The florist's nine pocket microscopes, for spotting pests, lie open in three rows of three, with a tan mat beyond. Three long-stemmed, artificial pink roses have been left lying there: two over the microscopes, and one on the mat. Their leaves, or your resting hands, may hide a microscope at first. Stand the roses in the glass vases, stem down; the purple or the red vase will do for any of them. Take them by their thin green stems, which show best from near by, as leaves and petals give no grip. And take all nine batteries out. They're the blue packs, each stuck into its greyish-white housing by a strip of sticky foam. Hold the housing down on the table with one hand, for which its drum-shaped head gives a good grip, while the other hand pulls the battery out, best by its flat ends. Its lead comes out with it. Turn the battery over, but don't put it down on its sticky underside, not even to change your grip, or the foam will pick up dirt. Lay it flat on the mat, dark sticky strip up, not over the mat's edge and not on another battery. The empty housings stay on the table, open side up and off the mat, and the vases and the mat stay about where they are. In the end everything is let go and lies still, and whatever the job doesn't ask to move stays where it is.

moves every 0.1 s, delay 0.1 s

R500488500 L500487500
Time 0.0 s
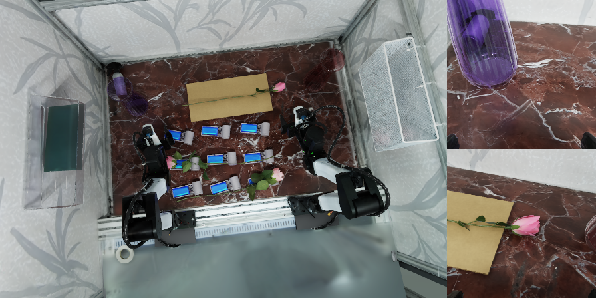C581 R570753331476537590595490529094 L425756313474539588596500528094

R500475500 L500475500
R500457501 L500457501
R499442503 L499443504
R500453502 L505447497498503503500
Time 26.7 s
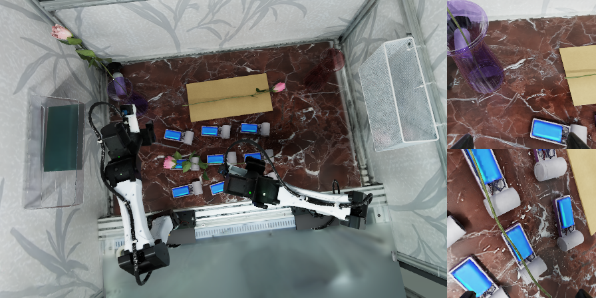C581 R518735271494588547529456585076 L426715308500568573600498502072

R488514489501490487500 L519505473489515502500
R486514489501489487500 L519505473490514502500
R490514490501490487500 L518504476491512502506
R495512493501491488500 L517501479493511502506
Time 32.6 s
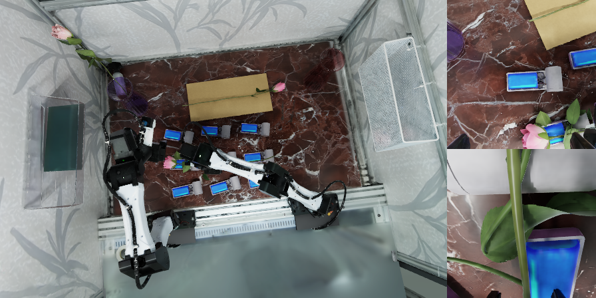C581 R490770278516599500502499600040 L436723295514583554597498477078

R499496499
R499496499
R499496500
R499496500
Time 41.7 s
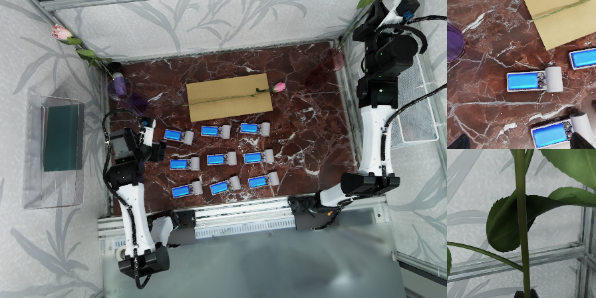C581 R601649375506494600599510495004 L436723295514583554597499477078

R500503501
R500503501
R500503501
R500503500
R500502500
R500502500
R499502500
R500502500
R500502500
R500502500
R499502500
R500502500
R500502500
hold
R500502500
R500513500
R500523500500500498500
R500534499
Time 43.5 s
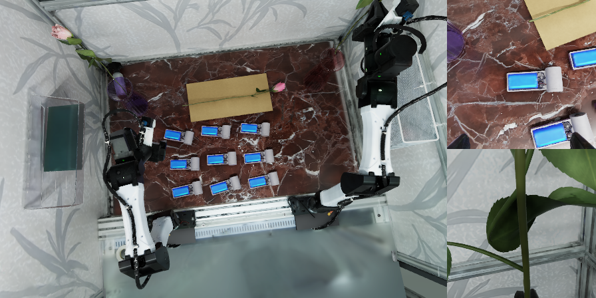C581 R601653376506496600599510495004 L436723295514583554597499477078

R499528495503500497500
R499515490508500497500
R499505487511500497500
R499503487512500497500
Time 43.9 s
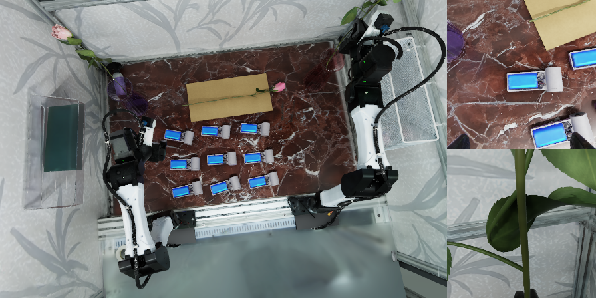C581 R601674378506505600599509494004 L436723295514583554597499477078

R499506489512500497500
R500510492510500498500
R501512495507500498500
R502513498505500499500
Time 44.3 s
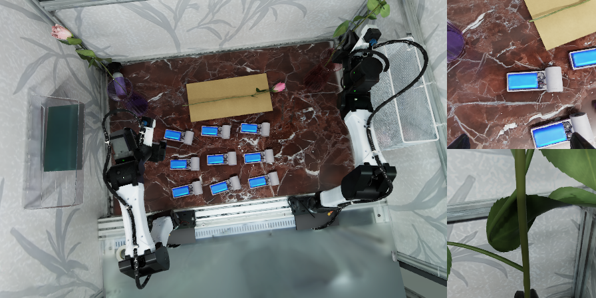C581 R601684377506504600599508494004 L436723295514583554597499477078

R503517502502500500500
R503527505499500501500
R503537509495500502500
R502530507496500502500
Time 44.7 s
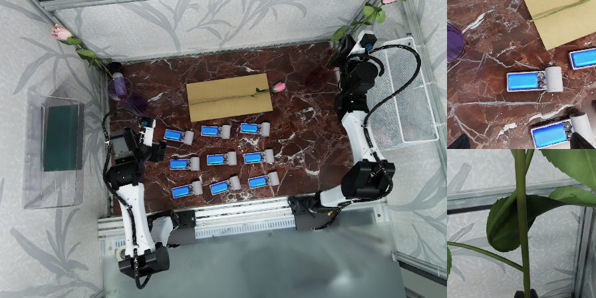C581 R602692378506504600599508494004 L436723295514583554597499477078

R502528506496500502500
R502524505497500502500
R502524505497500503500
R502520504498500502500
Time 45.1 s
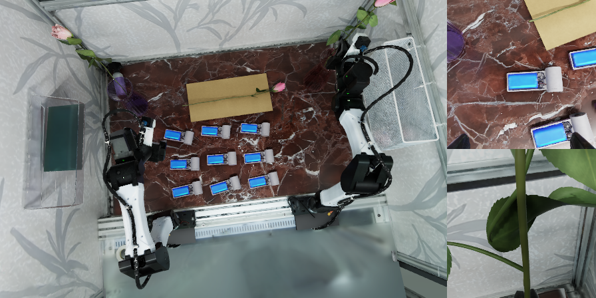C581 R603701380506511599599509493004 L436723295514583554597499477078

R502518503498500502500
R501514503499500502500
R501513503499500502500
R501513503
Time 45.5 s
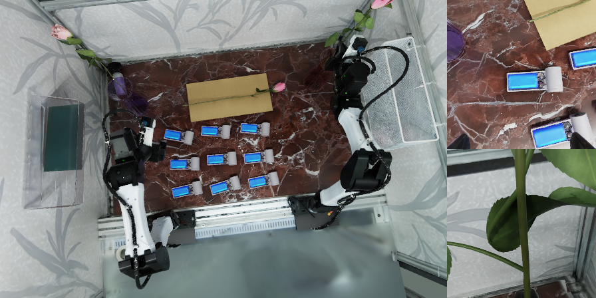C581 R603707381505515599599511493004 L436723295514583554597499477078

R501513503499500501500
R501512502
R501512502499500501500
R501511502
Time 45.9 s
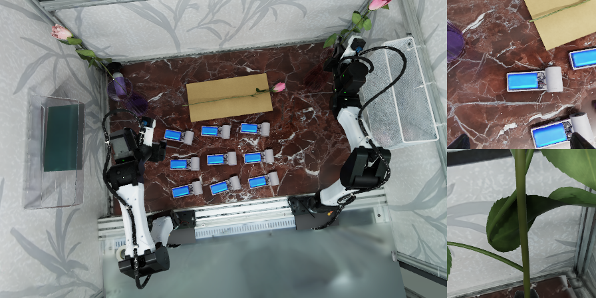C581 R603710381505517598599511493004 L436723295514583554597499477078

R501508502
R501506501
R501503500
R501502500
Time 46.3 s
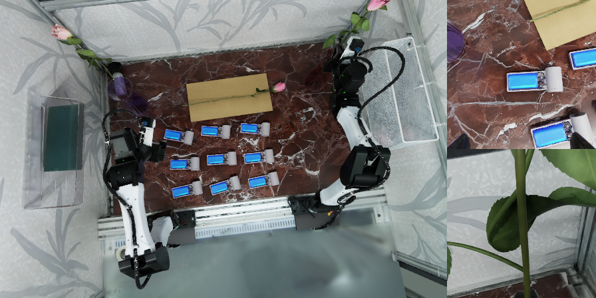C581 R603712382505518598599511493004 L436723295514583554597499477078

R501502500
R500502500
R500502500
hold
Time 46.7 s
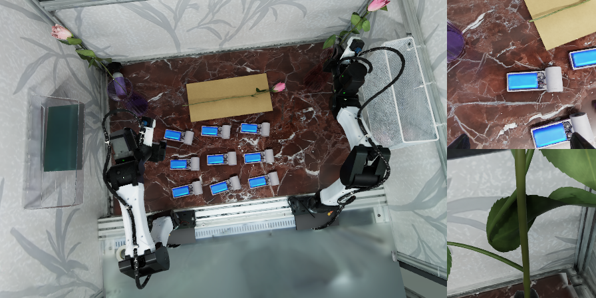C581 R604712382505517598599512493004 L436723295514583554597499477078

hold
hold
hold
hold
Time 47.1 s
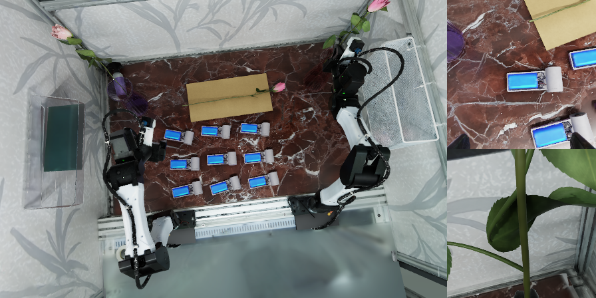C581 R604712382505517598599512493004 L436723295514583554597499477078

hold
hold
R500501500499500500531 L512506507500504504500
R500501500499500500531 L523512515500509509500
R500501500499500500518 L524513516500509509500
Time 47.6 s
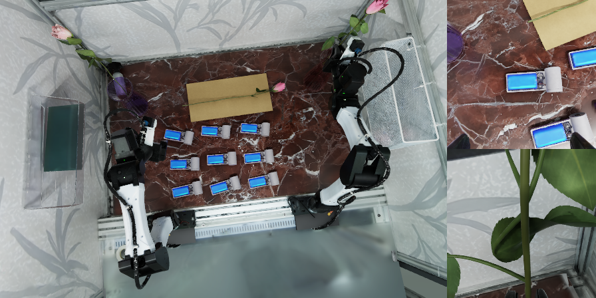C581 R604712382505517598599512493025 L438723295514583554596501474078

R499501495 L522520519500509511500
R499500490 L521525521499509513500
R499499488 L519525518499508512500
R495490477 L521526519499509513500
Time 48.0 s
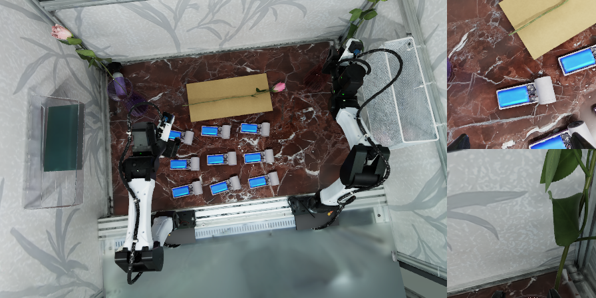C581 R604716381505519598599512493034 L449725301514583554591510461078

R491481466 L521526521500509515500
R490480466503500500500 L519523519500508513500
R485476466504501500500 L519523519500508513500
R478475466505500500500 L517520519501508513500
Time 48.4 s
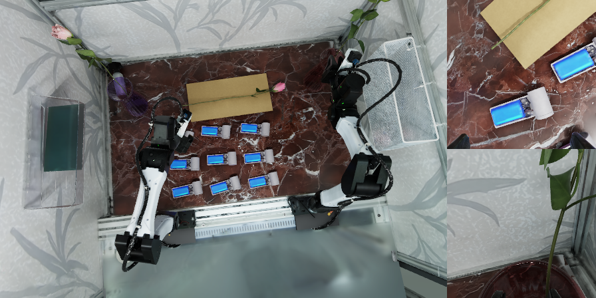C581 R603717372505521598599512492034 L457731306511584553585520451078

R474478463504501500500 L520519520501510513500
R486477465499499499510 L525520523501512514500
R499478468493499498510 L527518526503512515500
R506484475491499497505 L523513524503510513500
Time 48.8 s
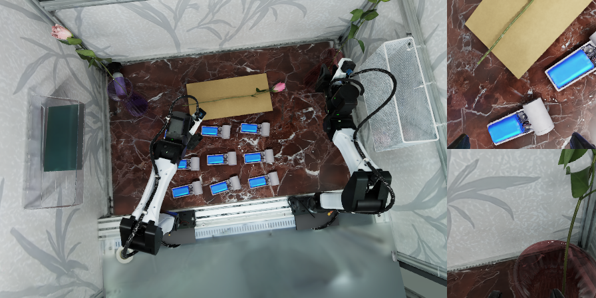C581 R595714363502521598599512495038 L464737309508586551577527442078

R508492474486497496509 L523514524503511514496
R507495473483495495509 L524514526503511515500
R505492476485494496505 L521514523503510513500
R504488473485493495509 L524517522502511514500
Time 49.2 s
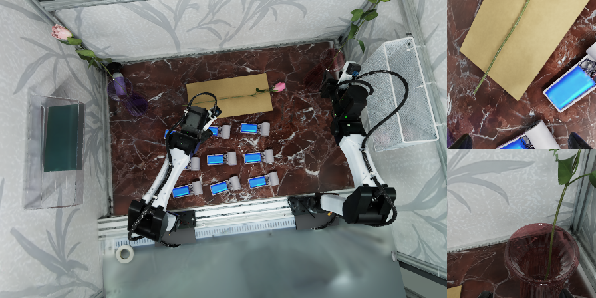C581 R598713355502535594599510495051 L475741317504585552562539432074

R503489470484492495509 L524518522502512515500
R502491472485493495505 L522516521502510513500
R502492469485492496509 L524519521502511514500
R501494467483492495509 L525521521502512515500
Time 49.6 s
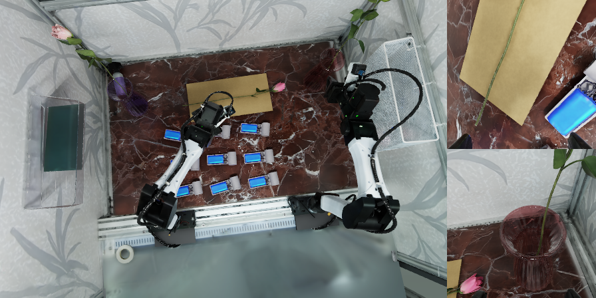C581 R601711349499548588600506498062 L484745322501585553548546426074

R501494469485493496505 L522519520502510513500
R499495466485492496507 L524522519501511514500
R498498465485492496507 L521523517501510514500
R498499465486492496500 L521523517501510513500
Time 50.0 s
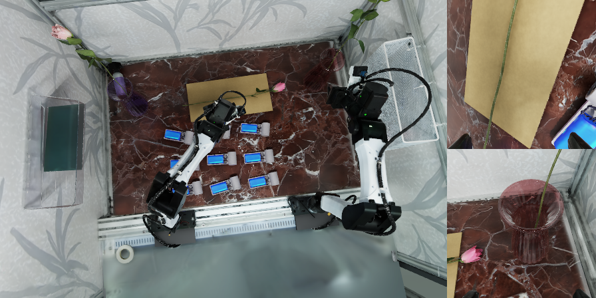C581 R602713342496562579600504503073 L492750328498584555533552421074

R497495473491494497500 L513520510501507511500
R496497475493494497500 L510519508500506510500
R495497478495495497500 L509517508501505509500
R495496479496495498500 L510517509501505508500
